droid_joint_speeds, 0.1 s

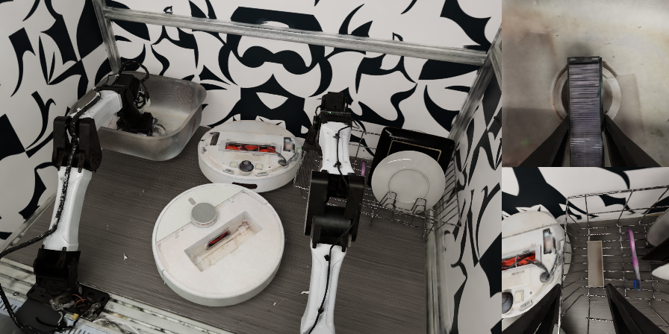R joints 9 125 120 -50 -1 12, 555 -212 178, 57 10 -82, 0 -99 -13, 62. L joints 13 145 135 -53 2 3, 584 416 65, 42 5 -91, 14 -99 1, 44. Camera -285 -271 892, 68 23 -69, 31 -95 0

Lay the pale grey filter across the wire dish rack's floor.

[0.07, -0.08, -0.05, 0.08, -0.25, 0.28, 0.31, -0.01, -0.25, 0.00, -0.23, 0.14, -0.01, 0.63]
